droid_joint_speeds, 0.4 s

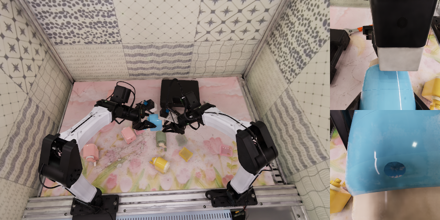R joints 28 99 68 -29 -45 -47, 295 -14 140, -3 78 -62, 100 -3 -9, 23. L joints -23 97 73 -38 49 53, 311 40 193, 0 -83 -56, -100 -2 3, 57. Camera -100 9 906, 55 -3 -84, -5 -100 0

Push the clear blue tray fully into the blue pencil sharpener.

[-0.12, -0.05, -0.05, -0.12, -0.07, -0.15, 0.77, 0.00, 0.00, 0.00, 0.00, -0.01, 0.00, 0.59]
